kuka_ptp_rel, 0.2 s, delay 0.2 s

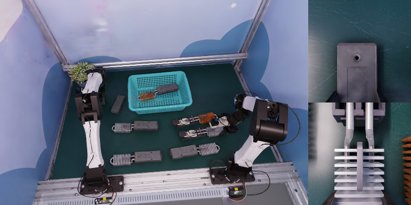R joints -18 97 51 -54 -23 -117, 233 -308 22, -4 43 -90, 99 12 1, 53. L joints 2 150 134 -77 -28 -98, 484 403 19, -7 46 -88, 99 16 1, 45. Camera -193 48 936, 57 -1 -82, -7 -100 -3

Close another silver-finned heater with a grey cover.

R: GRIP(36.0)
L: PTP_REL {A1 -1.12, A2 -5.78, A3 -6.24, A4 2.72, A5 -0.40, A6 3.43}
L: GRIP(30.4)
